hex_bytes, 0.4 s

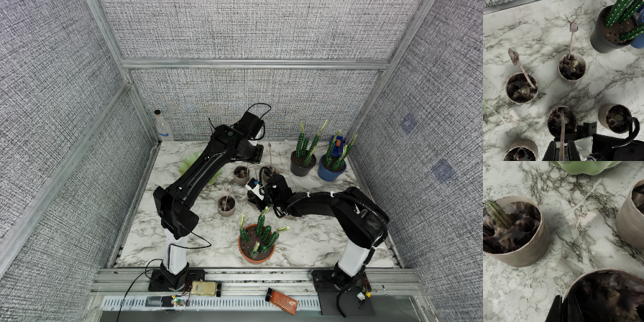R 48 813 447, -71 62 34, 48 7 88, 6. L 51 590 512, 32 83 45, 91 -15 -38, 10. Camera 876, 0 77 64, 100 -1 0

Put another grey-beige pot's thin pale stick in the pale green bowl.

800800800800800800FFF80F8017FE7FD8037FDF3B
